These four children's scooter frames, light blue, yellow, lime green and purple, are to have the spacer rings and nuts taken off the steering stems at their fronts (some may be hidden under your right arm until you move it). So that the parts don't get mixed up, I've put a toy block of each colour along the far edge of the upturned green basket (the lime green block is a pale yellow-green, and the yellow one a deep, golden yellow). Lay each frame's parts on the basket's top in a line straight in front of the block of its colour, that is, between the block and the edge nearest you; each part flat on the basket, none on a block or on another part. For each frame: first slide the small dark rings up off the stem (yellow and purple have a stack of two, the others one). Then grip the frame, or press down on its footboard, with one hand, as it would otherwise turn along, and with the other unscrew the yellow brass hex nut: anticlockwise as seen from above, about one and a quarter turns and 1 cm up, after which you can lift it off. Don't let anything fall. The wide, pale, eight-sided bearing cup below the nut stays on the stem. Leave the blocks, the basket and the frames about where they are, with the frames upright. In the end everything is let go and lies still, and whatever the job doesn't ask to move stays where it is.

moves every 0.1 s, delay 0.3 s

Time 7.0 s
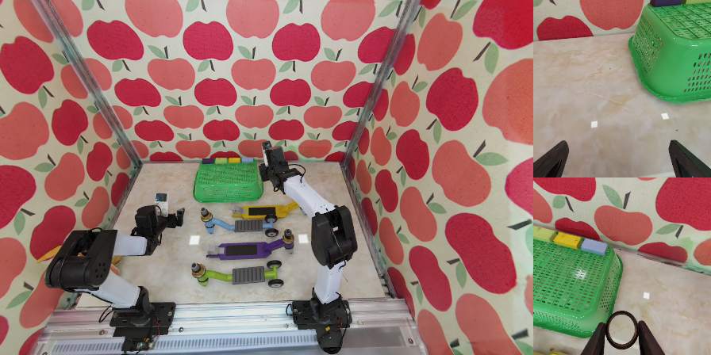C549 R505671419480559578595493530027 L404706387506545589600503492090

R439518532498489505490
R452515523498491504490
R460513517498492503490
R473517508497495502490
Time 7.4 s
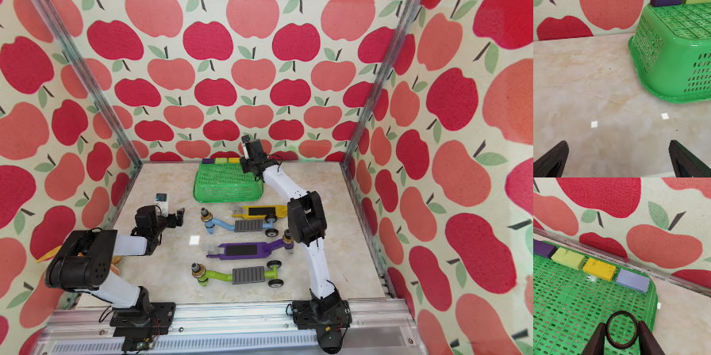C549 R482678434469558575591496541027 L404706387506545589600503492090

R480521504497496501490
R487524498497497500490
R490521498
R491512498
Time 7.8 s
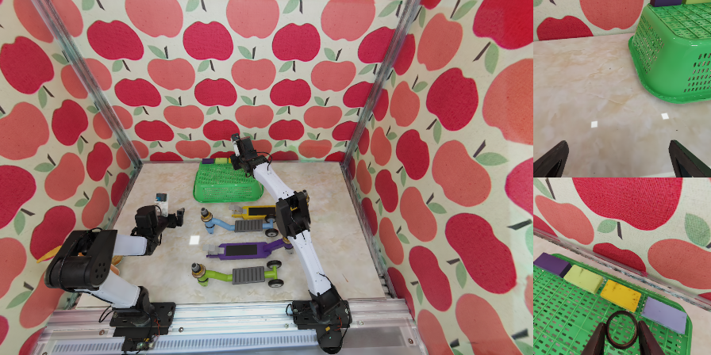C549 R471682442462557573588499547027 L404706387506545589600503492090

R491506499
R491499499
R491499499
R492500499
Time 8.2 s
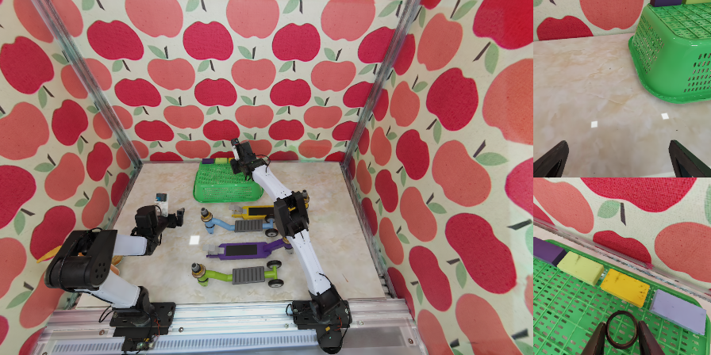C549 R471689441462560570588500548027 L404706387506545589600503492090

R492500499
R493501498
R495502499
R498502500
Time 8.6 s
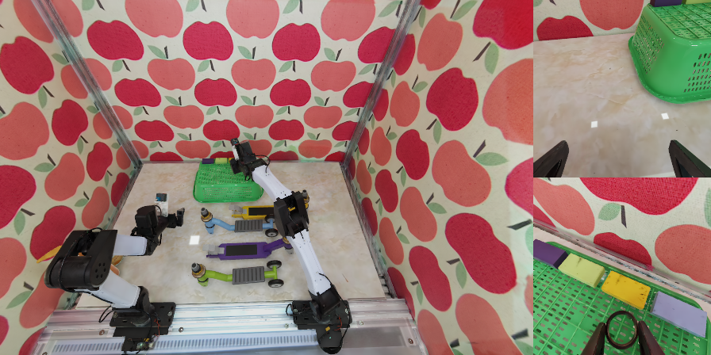C549 R470688441461559571588500548027 L404706387506545589600503492090

hold
R501501501
R501501501
R501501501
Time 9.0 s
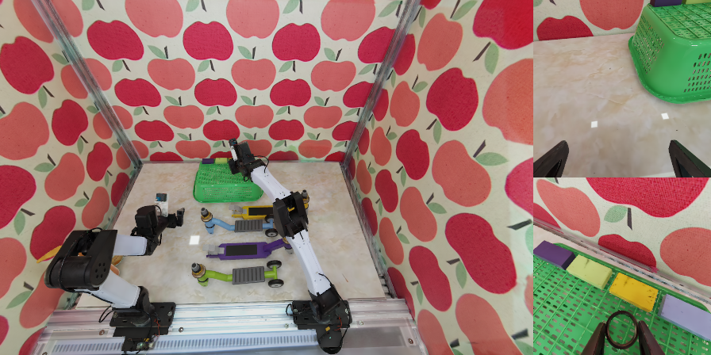C549 R468688441460558571587500549027 L404706387506545589600503492090

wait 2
R501498501
R501498501
R501498501
R501498501
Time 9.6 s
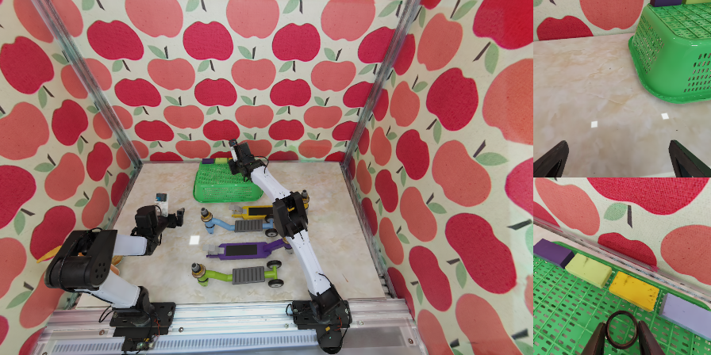C549 R468689441460559570587500549027 L404706387506545589600503492090

R501498501
R501498501
R501498501
hold
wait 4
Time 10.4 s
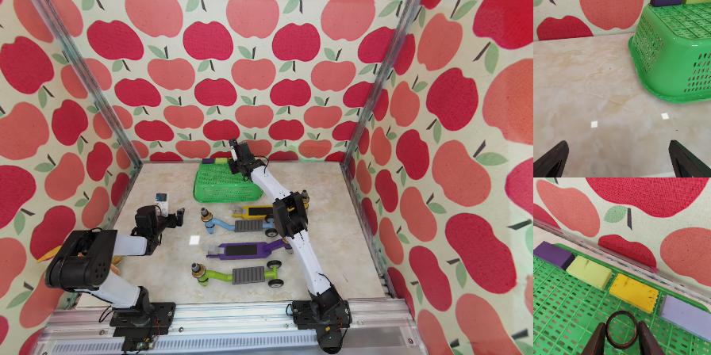C549 R468688441460558571587500549027 L404706387506545589600503492090

R498507500
R496513501
R496515501
R497515501
R497511500
R498511499
R498509499
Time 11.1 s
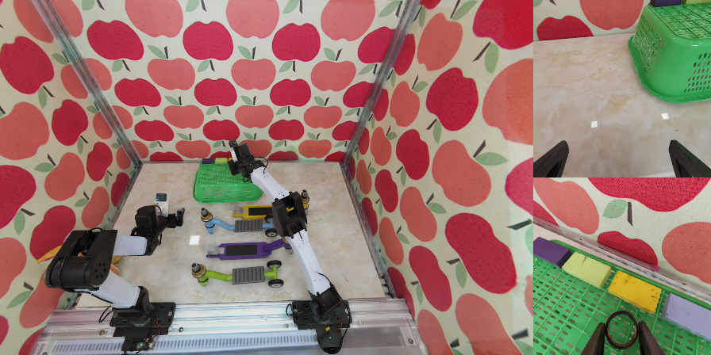C549 R468691441460559570587501549027 L404706387506545589600503492090

R498507499
R498504499
R498504499
R498504499
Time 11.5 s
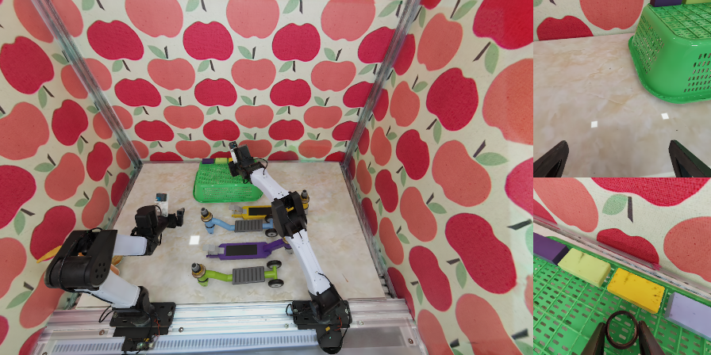C549 R468693442460559570587501549027 L404706387506545589600503492090

R498505498
R498505498
R498505498
R498500498
R498498499
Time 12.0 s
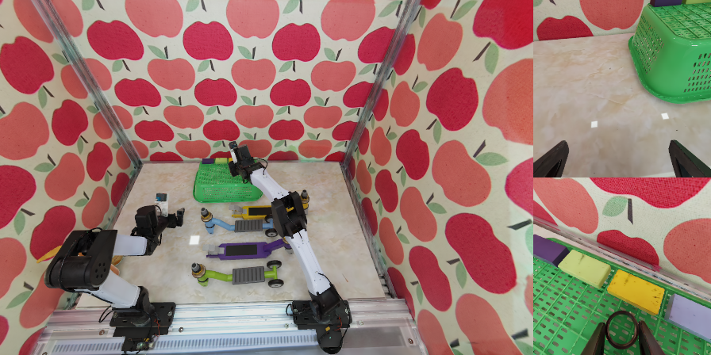C549 R468694442460558571587501549027 L404706387506545589600503492090

R498499499
R499498499
hold
hold
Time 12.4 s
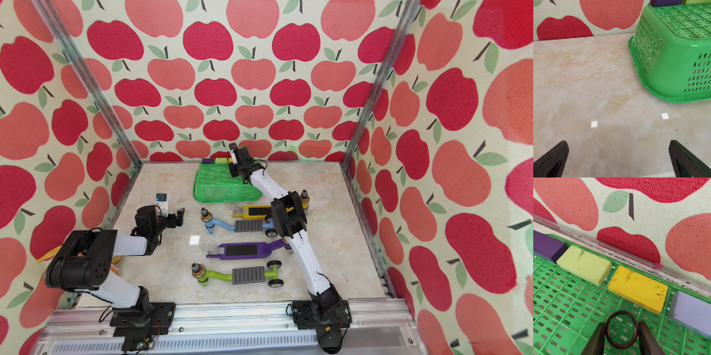C549 R467695441460558570587501549027 L404706387506545589600503492090

hold
hold
R501498500
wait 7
R501498500
R501498500
R500498500
R501498500
R500498500501500500508
R501498500
R501498500
R501498499
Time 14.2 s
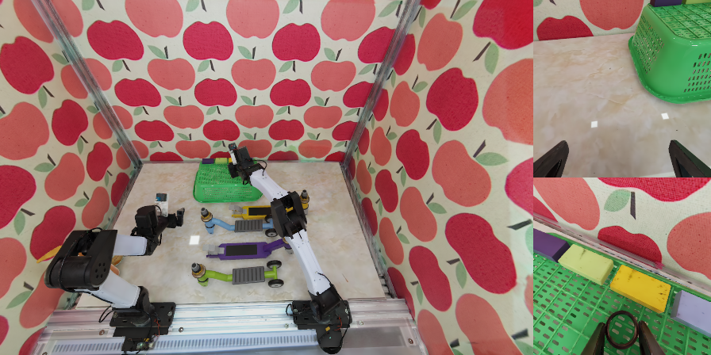C549 R467695441460559570587501549027 L404706387506545589600503492090

R501498499
R501498499499500499518
R501498499499500499518
R501497500500500500511
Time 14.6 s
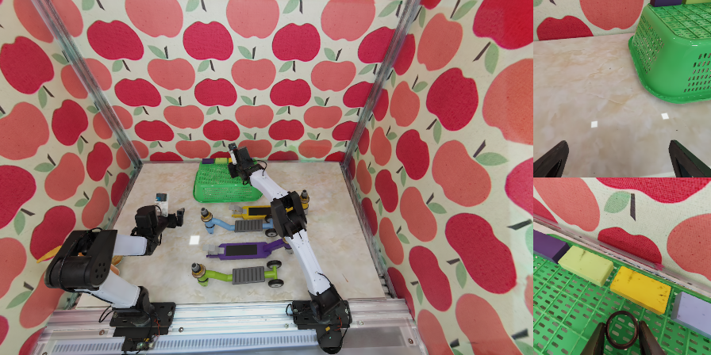C549 R467695441459558571587501549027 L404706387506545589600503492090

R499494501
R499494501
R499494501
R500480501
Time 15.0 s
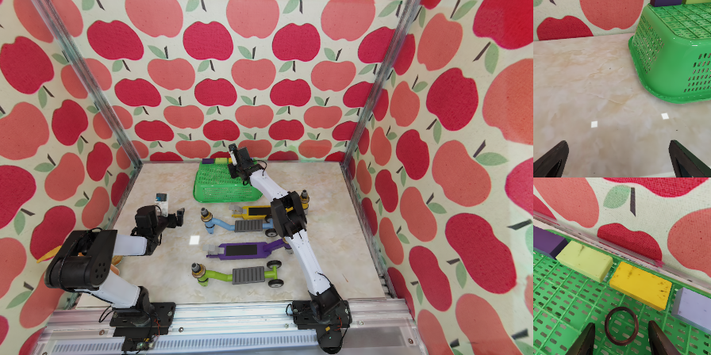C549 R467696441460559570587501549044 L404706387506545589600503492090

R500466501
R504458498501501500500
R509463495
R521482486497503498500
R530491481496505497500
R542491473497508496500
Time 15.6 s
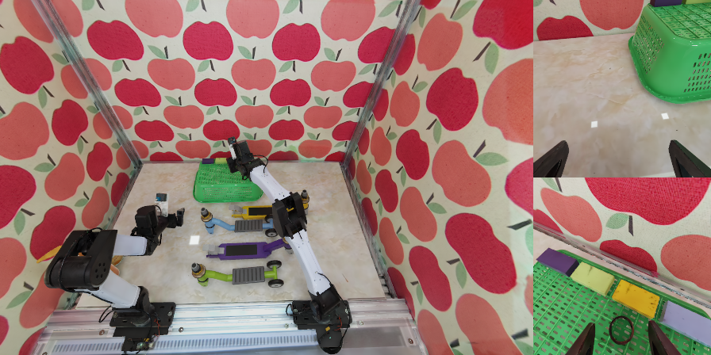C549 R467685441459556572587500549044 L404706387506545589600503492090

R551485473500510497500
R562478470502513498500
R568472470503514499500
R571473467503515499505
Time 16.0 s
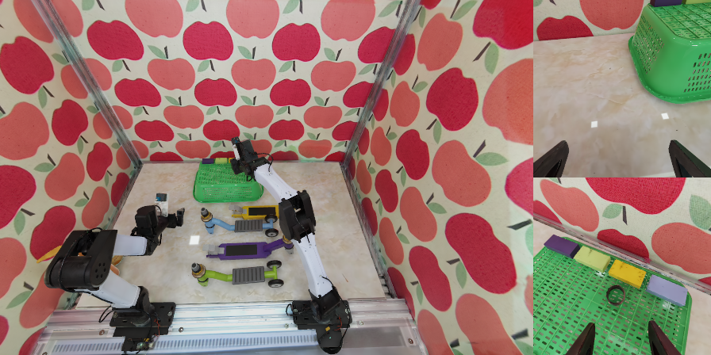C549 R475681432464562570589499546044 L404706387506545589600503492090

R571477465502515498505
R571487462501515497500
R571495461499515496500
R572503459498515496500
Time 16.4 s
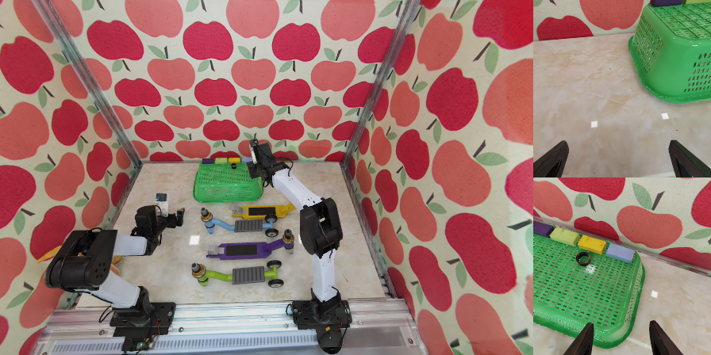C549 R497672419476563574594495535047 L404706387506545589600503492090

R573507459497515496500
R566512461496513496505
R559514465496512495505
R543521474496508496500
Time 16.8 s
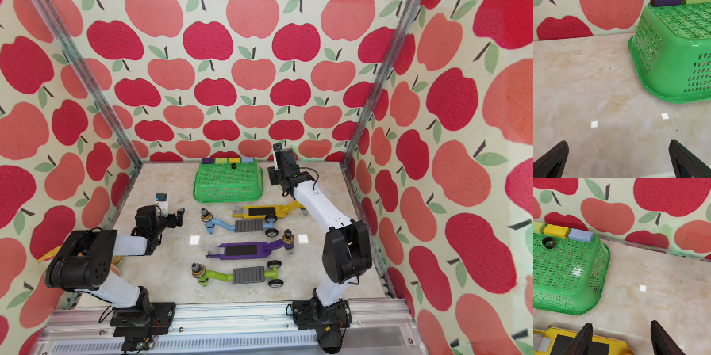C549 R521666405489562578598492520049 L404706387506545589600503492090

R533528481495505496500
R523533488495502497500
R517534493497500498500
R509523499
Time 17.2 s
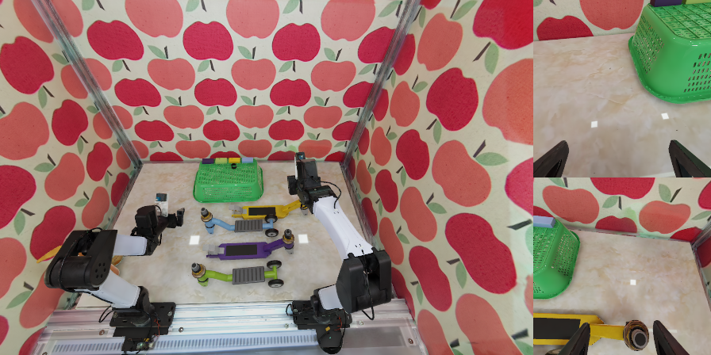C549 R539666394501562578599490507053 L404706387506545589600503492090

R503512503
R499503506502498501500
R498503505
R499505503
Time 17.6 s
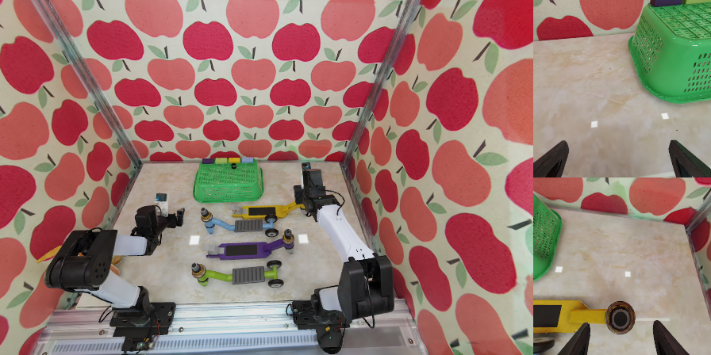C549 R545675390505566575599487505053 L404706387506545589600503492090

R499506502
R500506501
R500505501
R500505501
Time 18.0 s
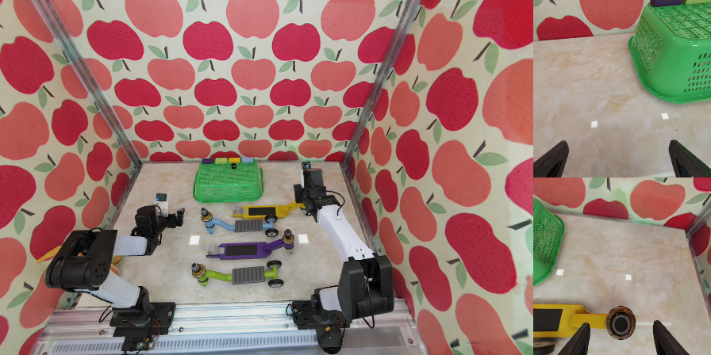C549 R545674391504564577599487506053 L404706387506545589600503492090

R500505500
R500505500
R500504500
R500503500
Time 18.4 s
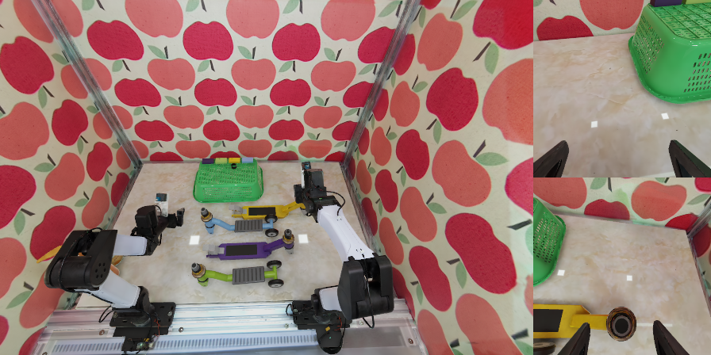C549 R545674391503564577599488506053 L404706387506545589600503492090

hold
hold
hold
R501508500
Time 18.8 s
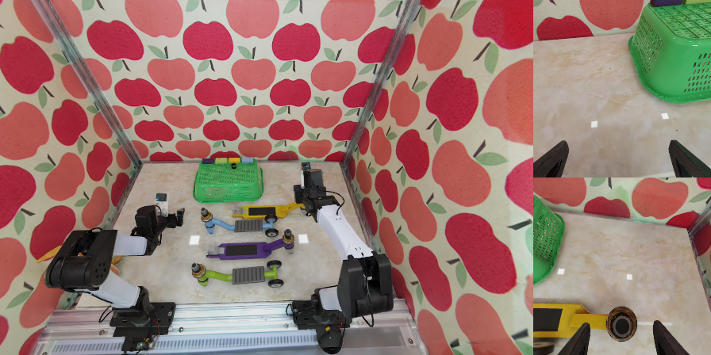C549 R545675391503565576599488506053 L404706387506545589600503492090

R502516500
R503522500
R504521502
R503513504
R502507505504500501500
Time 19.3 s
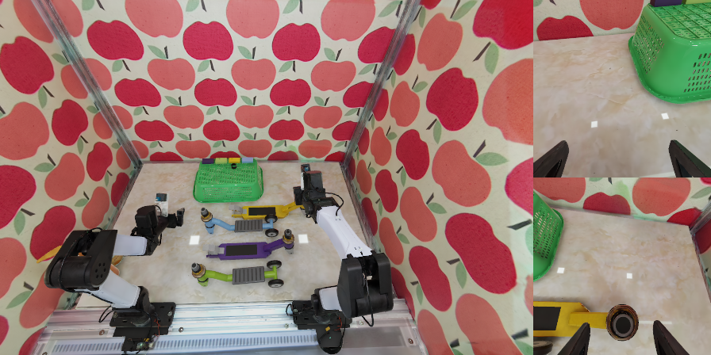C549 R545679391503566575599488506053 L404706387506545589600503492090

R500503505504499501500
R500501504503499500500
R499499504503499500493
R500497503502500500493
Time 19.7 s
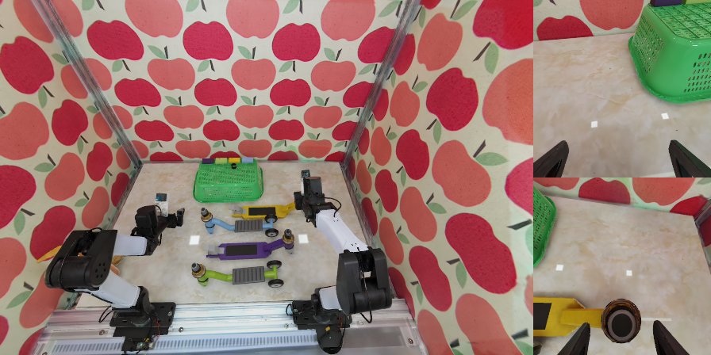C549 R547686390504567575599488506053 L404706387506545589600503492090

R500498502501500500495
R500498502
R500498502
R500498502
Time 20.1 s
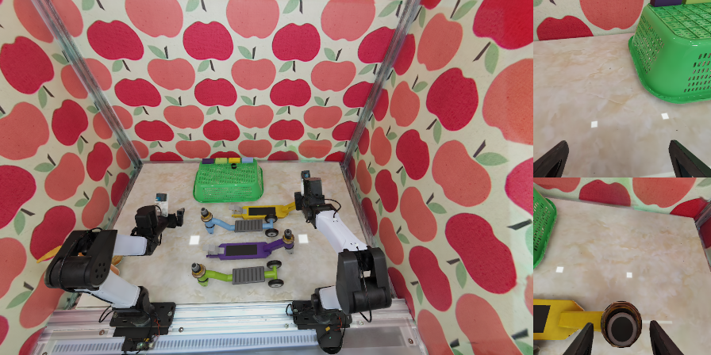C549 R547686391503565576599488506047 L404706387506545589600503492090

R500497502501500500472
R500497501501500500472
R500497501501500500485
R500498501501500500492
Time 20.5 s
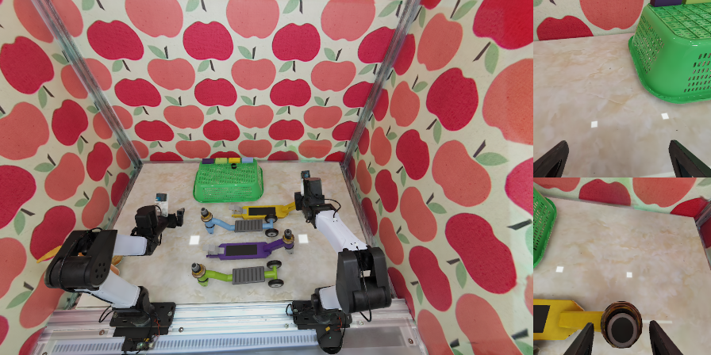C549 R547686391503565576599488506040 L404706387506545589600503492090

R500497501501500500492
R500498501501500500492
R500498501
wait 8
R499491500
R498483500
R497475500
R496470500
R497467499
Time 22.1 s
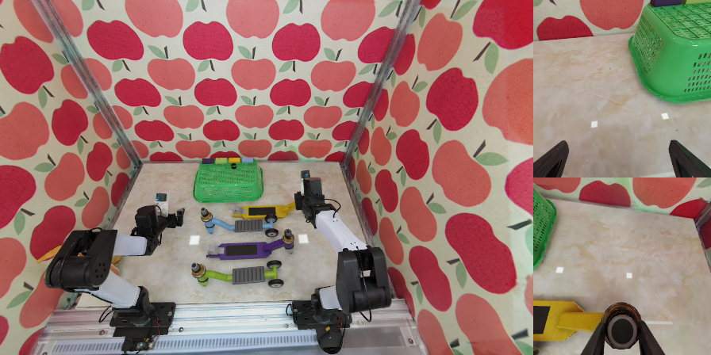C549 R547686391503565576599488506027 L404706387506545589600503492090

R497467496
R488465500500499500490
R480466502499498501490
R462480510497495501490
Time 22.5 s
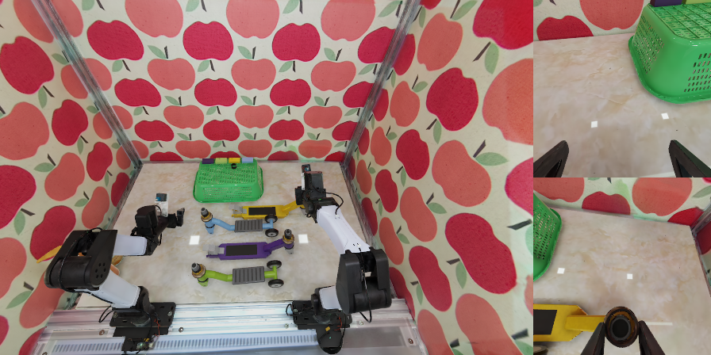C549 R546678393503565576599488507027 L404706387506545589600503492090

R450499517494493502490
R437515525492491502490
R432518529492490502490
R429513532494489502490
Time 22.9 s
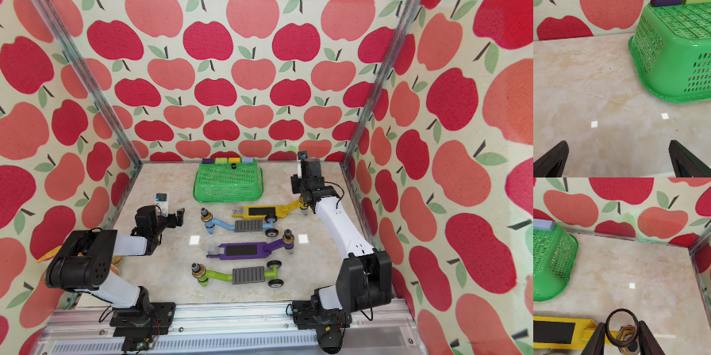C549 R538664398497560580599489512027 L404706387506545589600503492090

R428509534496489503490
R428514533496488504490
R427520532495488504490
R426529530494487503490
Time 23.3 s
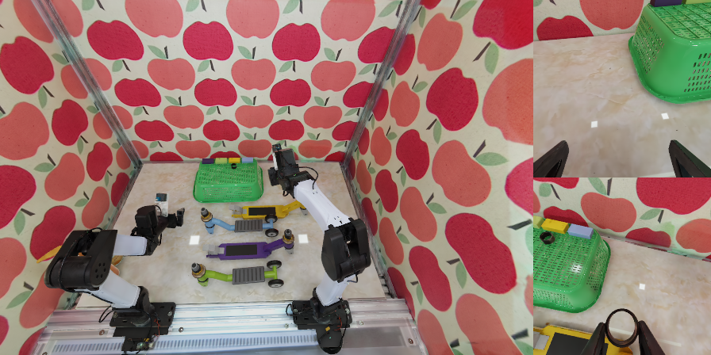C549 R515667409486563576596491525027 L404706387506545589600503492090

R426533529494487503490
R433533523494488503490
R441532519494489502490
R455529512494491501490
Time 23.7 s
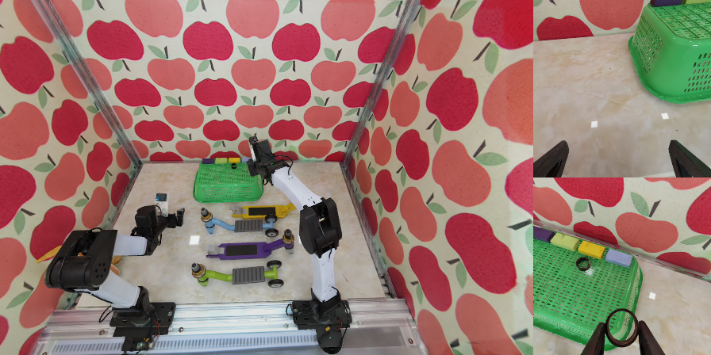C549 R491671423474562574593494538027 L404706387506545589600503492090

R463527507494492501490
R475533500494494500490
R481539496494495499490
R487541493494497498490
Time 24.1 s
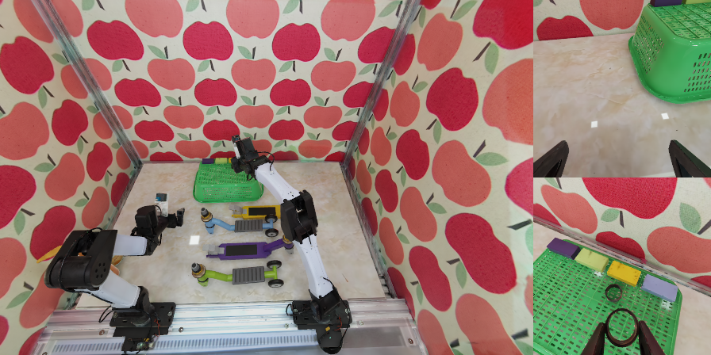C549 R473678433464561570588498547027 L404706387506545589600503492090

R490540494495497499490
R491538493496498499490
R492534494497498499490
R492527494497498499490
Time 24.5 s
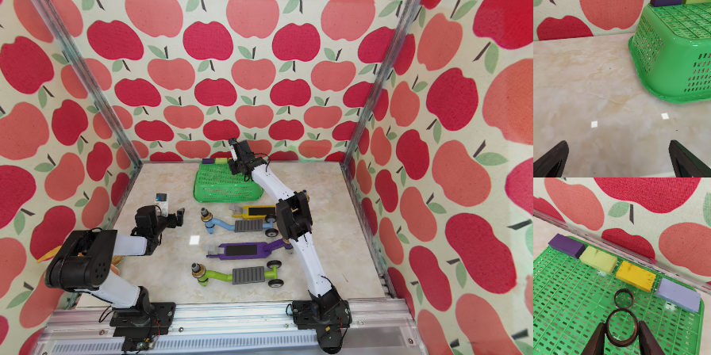C549 R470684434462562568587500549027 L404706387506545589600503492090

R492521495
R492518495498498499490
R493520494497498499490
R493521493496498498490
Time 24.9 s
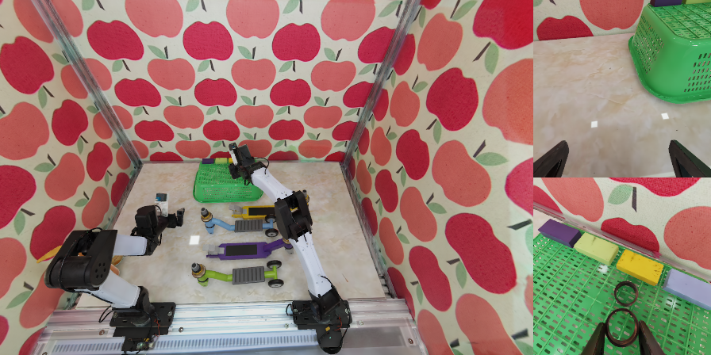C549 R470690434462563567587500550027 L404706387506545589600503492090

R493521492496498498490
R493520492496498498490
R494520492496498498490
R494519493496498498490
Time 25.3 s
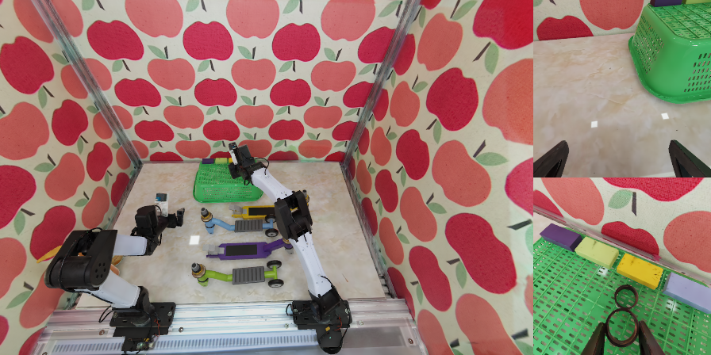C549 R469689434461562568587500550027 L404706387506545589600503492090

R496514495497499499490
R499507497
R501501499
R501498500
